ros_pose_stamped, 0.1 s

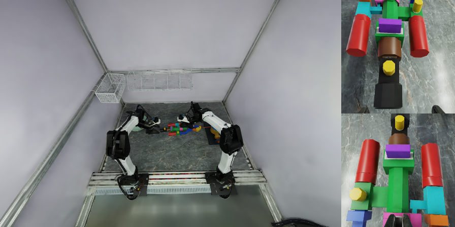R 347 -49 146, -4 74 -67, 100 4 -2, 8. L 328 143 136, -2 -80 -60, -100 -2 7, 55. Camera -108 38 889, 62 0 -78, -2 -100 -1
right_pose: {position: {x: 0.3472, y: -0.0486, z: 0.1460}, orientation: {x: -0.638, y: -0.655, z: -0.274, w: 0.298}}
right_gripper: {position: 0.0081}
left_pose: {position: {x: 0.3276, y: 0.1432, z: 0.1359}, orientation: {x: 0.652, y: -0.614, z: 0.296, w: 0.332}}
left_gripper: {position: 0.0548}

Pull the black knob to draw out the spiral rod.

right_pose: {position: {x: 0.3473, y: -0.0487, z: 0.1460}, orientation: {x: -0.638, y: -0.655, z: -0.274, w: 0.298}}
right_gripper: {position: 0.0000}
left_pose: {position: {x: 0.3340, y: 0.1495, z: 0.1333}, orientation: {x: 0.654, y: -0.624, z: 0.300, w: 0.305}}
left_gripper: {position: 0.0555}
